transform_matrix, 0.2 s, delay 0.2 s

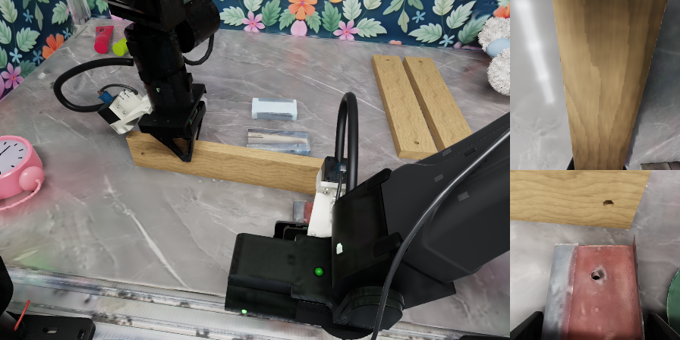R 152 -56 15, 74 -3 -67, -5 -100 -1, 76. L 283 140 47, -1 -11 -99, 99 -15 0, 19. Camera -104 28 419, 69 1 -73, 4 -100 2
right matrix: 0.673 -0.053 0.738 0.152 -0.044 -0.999 -0.032 -0.056 0.739 -0.011 -0.674 0.015; gripper: 0.076
left matrix: 0.149 0.989 -0.013 0.283 0.983 -0.149 -0.108 0.140 -0.109 0.003 -0.994 0.047; gripper: 0.019

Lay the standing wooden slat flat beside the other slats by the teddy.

right matrix: 0.694 -0.046 0.718 0.145 -0.022 -0.999 -0.043 -0.061 0.720 0.014 -0.694 0.066
left matrix: 0.154 0.988 -0.016 0.283 0.981 -0.154 -0.119 0.138 -0.120 0.003 -0.993 0.083; gripper: 0.000
